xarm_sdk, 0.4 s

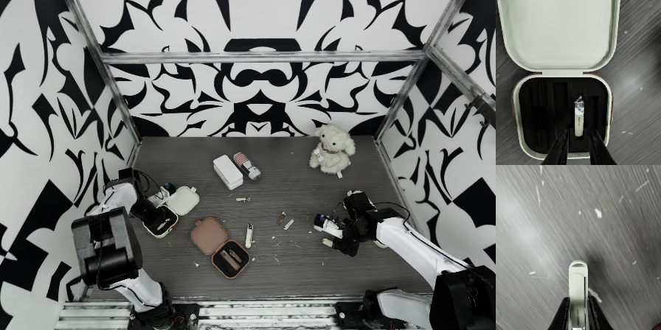R 203 -238 54, 12 19 -97, 87 -49 1, 17. L 300 371 53, 16 -18 -97, -64 -77 4, 18. Camera -122 67 885, 63 -1 -78, -1 -100 1
right.set_servo_cartesian([203.2, -238.5, 54.3, 179.4, -13.0, 60.6])
right.set_gripper_position(157)
left.set_servo_cartesian([300.4, 370.5, 53.5, 177.4, -13.7, -38.9])
left.set_gripper_position(169)

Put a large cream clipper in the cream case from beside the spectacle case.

right.set_servo_cartesian([217.4, -282.8, 60.4, 180.0, -14.5, 55.5])
right.set_gripper_position(0)
left.set_servo_cartesian([300.5, 370.6, 53.5, 177.4, -13.7, -38.9])
left.set_gripper_position(159)
